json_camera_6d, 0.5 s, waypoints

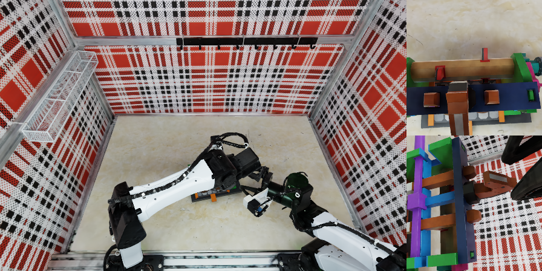R 149 158 769, -84 -29 46, 2 -86 -51, 78. L 46 115 751, -8 0 100, 99 -15 8, 36. Camera 886, 0 -64 -77
{"right": {"position": [0.149, 0.158, 0.769], "rotation": [-0.540, 0.420, -0.730, 0.017, -0.861, -0.508], "gripper": 0.078}, "left": {"position": [0.046, 0.115, 0.751], "rotation": [-0.149, -0.989, -0.013, 0.986, -0.149, 0.079], "gripper": 0.036}}

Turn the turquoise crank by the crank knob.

{"right": {"position": [0.149, 0.158, 0.769], "rotation": [-0.540, 0.417, -0.731, 0.018, -0.863, -0.506], "gripper": 0.079}, "left": {"position": [0.039, 0.110, 0.746], "rotation": [-0.166, -0.986, -0.036, 0.979, -0.169, 0.113], "gripper": 0.037}}
